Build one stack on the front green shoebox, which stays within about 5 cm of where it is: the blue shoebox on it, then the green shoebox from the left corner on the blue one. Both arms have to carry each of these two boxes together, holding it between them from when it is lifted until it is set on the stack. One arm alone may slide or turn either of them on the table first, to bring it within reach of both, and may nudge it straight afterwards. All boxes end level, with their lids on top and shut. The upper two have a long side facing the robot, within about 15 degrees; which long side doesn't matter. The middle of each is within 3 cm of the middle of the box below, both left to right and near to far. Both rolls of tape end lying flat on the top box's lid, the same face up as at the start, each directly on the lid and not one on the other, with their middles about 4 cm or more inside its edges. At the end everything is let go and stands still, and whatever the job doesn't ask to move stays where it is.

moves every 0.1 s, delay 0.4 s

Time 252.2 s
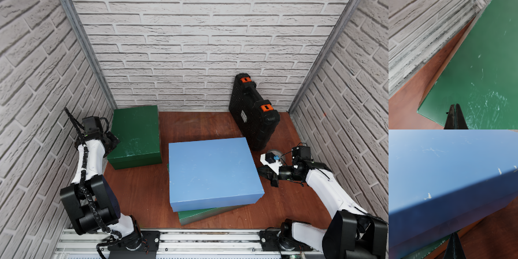C551 R564680340414544526530502595000 L402680374484586549573476565000

L489503501492519499500
L492502500494516499500
L494502501496513499500
L495501501497511498500
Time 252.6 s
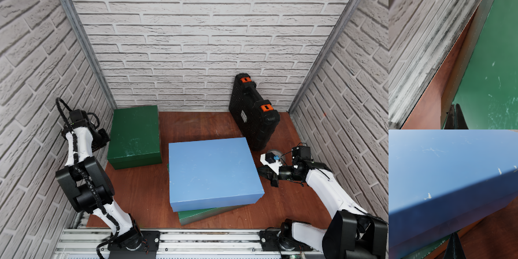C551 R564680340414544526530502595000 L393682376492592539585486551000

L495501502498510498500
L494500503498509498500
L494501503498508498500
L495500503499507498500
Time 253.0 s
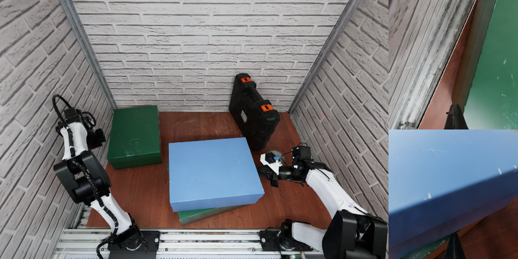C551 R564680340414544526530502595000 L390684376495594534591490541000

L498500502500505497500
L500499502500504497500
L501498503501503497500
L501498503502502497500
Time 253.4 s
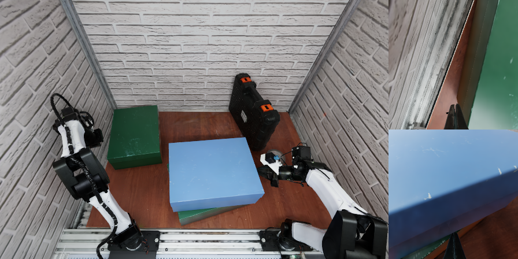C551 R564680340414544526530502595000 L387684376497595531593492535000

L501498503502502497500
L501498503502501498500
L501499503
hold
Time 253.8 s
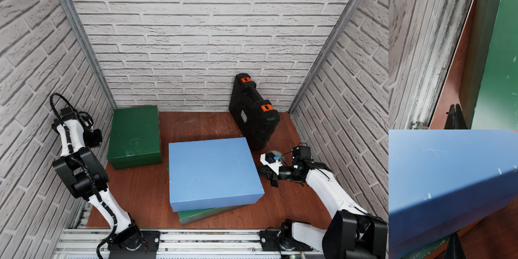C551 R564680340414544526530502595000 L387684376498595530594492534000

hold
hold
hold
hold
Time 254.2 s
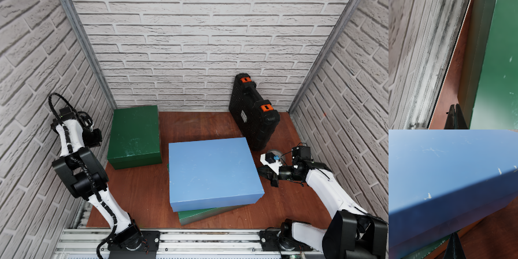C551 R564680340414544526530502595000 L388684377500595531594489533000

L502506504501507503500
L504513509503514505500
L505520511504520507500
L506524511505523507500
L505524513506525507500
